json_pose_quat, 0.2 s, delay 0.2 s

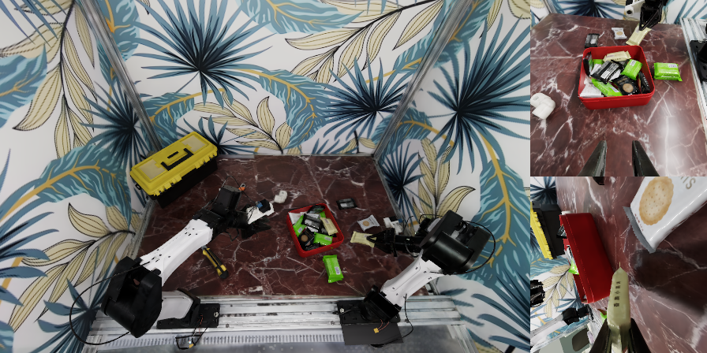R 235 -370 57, 35 78 -52, -24 -46 -86, 12. L 251 42 173, 12 -83 -55, -99 -16 2, 22. Camera -109 70 895, 62 -3 -78, -2 -100 2
{"right": {"position": [0.235, -0.370, 0.057], "rotation": [0.483, -0.848, 0.195, -0.093], "gripper": 0.012}, "left": {"position": [0.251, 0.042, 0.173], "rotation": [0.316, 0.672, -0.566, 0.357], "gripper": 0.022}}

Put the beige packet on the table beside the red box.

{"right": {"position": [0.231, -0.364, 0.055], "rotation": [0.513, -0.827, 0.217, -0.076]}, "left": {"rotation": [0.316, 0.671, -0.567, 0.358]}}
